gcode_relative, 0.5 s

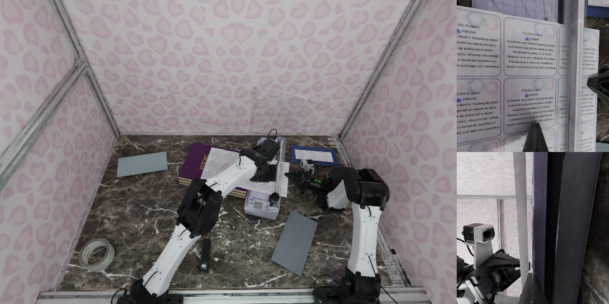R 454 -204 62, 43 90 -1, -1 -1 -100, 1. L 432 -109 77, 30 -37 -88, -27 -92 29, 0. Camera -112 101 889, 65 -5 -76, -5 -100 3

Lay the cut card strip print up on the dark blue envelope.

T1 G91 G1 X-10.0 Y-50.3 Z8.3 A-0.9 B0.1 C-2.2 S0.0
T2 G91 G1 X1.5 Y-1.1 Z-1.1 A1.7 B1.8 C0.2 S0.0
